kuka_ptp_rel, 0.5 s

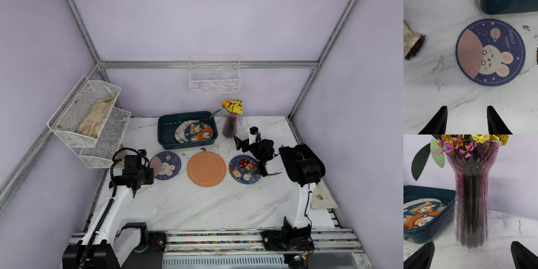R joints 9 118 44 70 -15 0, 488 -177 119, 91 41 -9, 41 -91 -1, 90. L joints 1 57 35 -35 0 1, 261 305 115, 56 -1 -83, 0 -100 1, 43. Camera -131 58 877, 64 -1 -77, -2 -100 0

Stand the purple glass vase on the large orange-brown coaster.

R: PTP_REL {A1 1.24, A2 4.60, A3 6.91, A4 -1.26, A5 1.02, A6 0.31}
R: GRIP(90.7)
L: PTP_REL {A1 0.09, A2 0.07, A3 0.08, A4 -0.01, A5 -0.08, A6 -0.17}
L: GRIP(41.8)
